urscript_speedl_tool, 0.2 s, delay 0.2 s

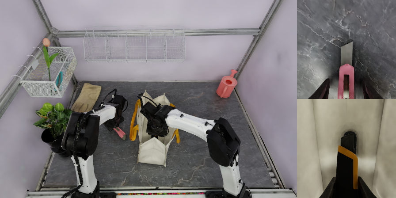R 34 800 424, -11 97 21, 98 14 -11, 33. L -213 851 502, -28 93 24, 68 1 74, 53. Camera 866, 0 77 63, 100 0 0

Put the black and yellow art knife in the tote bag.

speedl(in_tool([0.002, -0.004, 0.002, 0.03, 0.02, 0.00]), a=5) # right
rq_move(113) # right
speedl(in_tool([0.004, 0.004, -0.009, -0.03, 0.02, -0.02]), a=5) # left
rq_move(220) # left
